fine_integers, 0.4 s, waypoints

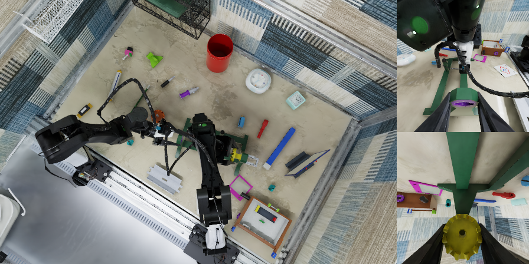R 329 -183 109, 20 -69 -70, 96 27 0, 57. L 272 30 109, 25 -93 -27, -96 -27 0, 42. Camera 163 -126 1189, 16 9 -98, 53 -85 0
32924,-18322,10852,14644,19414,-6220,5681,27207,2958,10866,16270,-12378,12354,4196

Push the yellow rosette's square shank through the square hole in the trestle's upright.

33455,-19704,10974,14521,19462,-6146,1499,27208,2957,10867,16364,-12248,12319,0
